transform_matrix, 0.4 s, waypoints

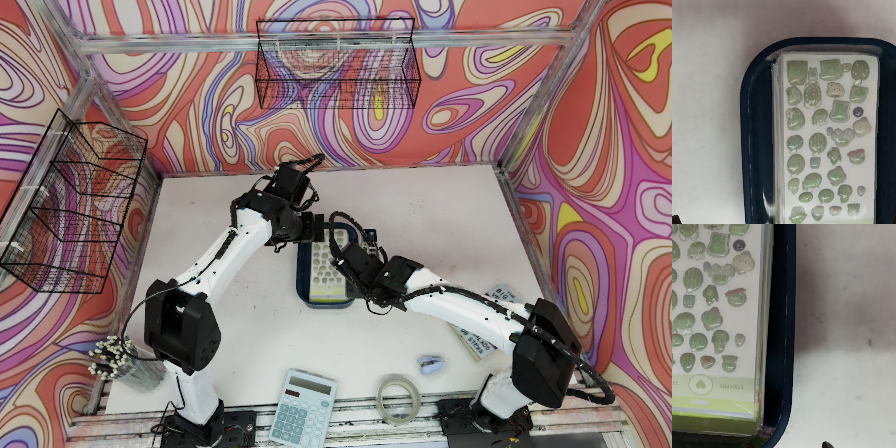R 285 -51 134, 50 7 -86, -2 -100 -9, 32. L 397 92 167, 33 -19 -93, -6 -98 18, 91. Camera -84 30 937, 55 -3 -83, -5 -100 0
right matrix: 0.866 -0.020 0.499 0.285 -0.063 -0.996 0.069 -0.051 0.495 -0.091 -0.864 0.134; gripper: 0.032
left matrix: 0.943 -0.064 0.326 0.397 -0.001 -0.982 -0.191 0.092 0.332 0.180 -0.926 0.167; gripper: 0.091

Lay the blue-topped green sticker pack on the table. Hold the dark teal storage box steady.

right matrix: 0.871 -0.032 0.491 0.283 -0.070 -0.996 0.059 -0.053 0.487 -0.086 -0.869 0.136
left matrix: 0.994 -0.029 0.109 0.383 -0.003 -0.973 -0.231 0.048 0.113 0.229 -0.967 0.167
